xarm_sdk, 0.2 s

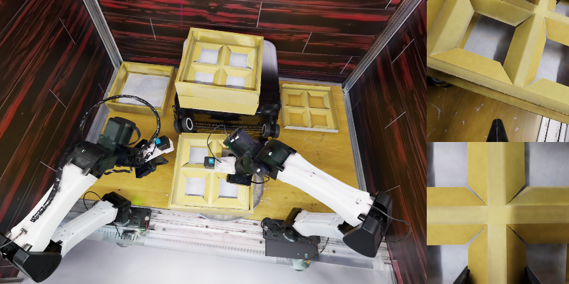R 142 -65 182, 13 37 -92, 99 -1 14, 46. L 149 147 210, 24 -66 -71, -94 -34 0, 0. Camera -132 -25 914, 46 3 -89, 8 -100 1
right.set_servo_cartesian([142.4, -65.1, 181.6, 171.6, -21.5, 92.5])
right.set_gripper_position(414)
left.set_servo_cartesian([149.4, 146.7, 209.8, 179.9, -44.4, -70.1])
left.set_gripper_position(0)

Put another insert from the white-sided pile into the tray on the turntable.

right.set_servo_cartesian([139.6, -66.4, 156.6, 175.0, -23.6, 90.3])
right.set_gripper_position(359)
left.set_servo_cartesian([149.6, 146.6, 209.9, 179.9, -44.4, -70.2])
